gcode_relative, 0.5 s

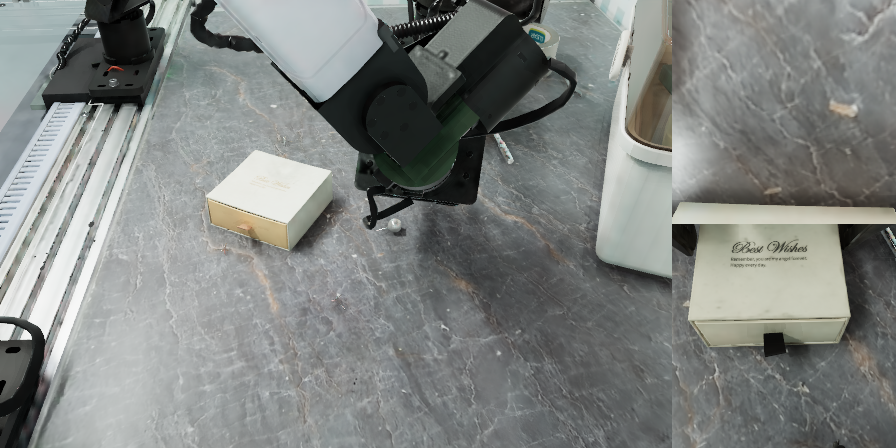R 355 -34 51, 20 75 -63, 96 -27 -1, 28. L 388 99 25, -1 5 -100, 97 -26 -3, 91. Camera 247 -517 388, 4 77 -64, 100 -6 -1

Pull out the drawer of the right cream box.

T1 G91 G1 X0.0 Y0.0 Z0.0 A0.0 B0.0 C0.0 S27.9
T2 G91 G1 X0.8 Y1.2 Z0.2 A-0.1 B0.0 C0.1 S91.8
